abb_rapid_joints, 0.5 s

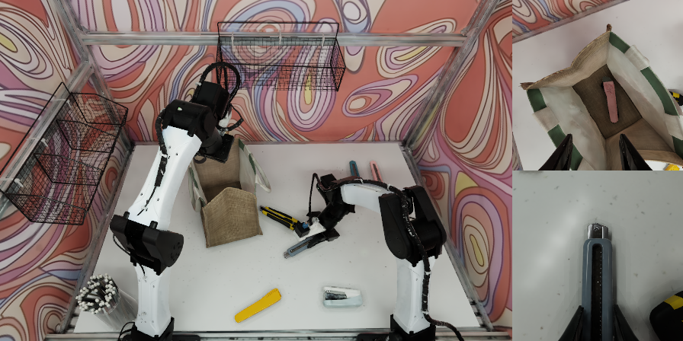R joints 19 121 77 -55 -32 -103, 298 -108 15, -28 48 -83, 87 49 -1, 28. L joints -20 117 141 -87 -6 0, 426 164 300, 45 -5 -89, -29 -95 -9, 43. Camera -117 60 888, 63 0 -77, 0 -100 0
T_ROB_R: MoveAbsJ [18.8,120.8,77.4,-54.6,-32.5,-102.8], vmax, fine, tool0;
T_ROB_R: g_MoveTo 27.7;
T_ROB_L: MoveAbsJ [-20.0,117.1,141.4,-87.4,-6.1,-0.3], vmax, fine, tool0;
T_ROB_L: g_MoveTo 43.4;

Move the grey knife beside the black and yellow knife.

T_ROB_R: MoveAbsJ [18.7,120.3,77.4,-55.1,-32.6,-102.7], vmax, fine, tool0;
T_ROB_R: g_MoveTo 0.0;
T_ROB_L: g_MoveTo 43.6;
